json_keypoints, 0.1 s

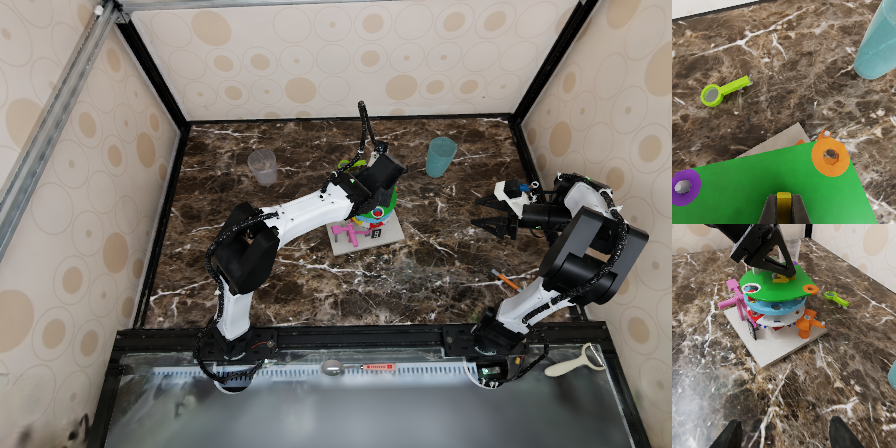R 272 -294 177, 35 86 -37, 93 -37 1, 56. L 374 -52 153, 67 -20 -71, -30 -95 -1, 8. Camera -150 43 923, 47 1 -88, -2 -100 -2
{"right": {"points": [230.5, -397.1, 221.9, 236.8, -279.8, 176.9, 307.1, -307.5, 178.0]}, "left": {"points": [293.6, -27.7, 238.4, 370.2, -65.6, 152.9, 378.7, -38.8, 153.3]}}

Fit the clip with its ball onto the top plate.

{"right": {"points": [230.6, -397.2, 221.8, 236.7, -279.8, 176.8, 307.4, -307.7, 177.9]}, "left": {"points": [286.5, -25.9, 237.5, 362.2, -59.7, 150.2, 368.6, -40.8, 150.7]}}
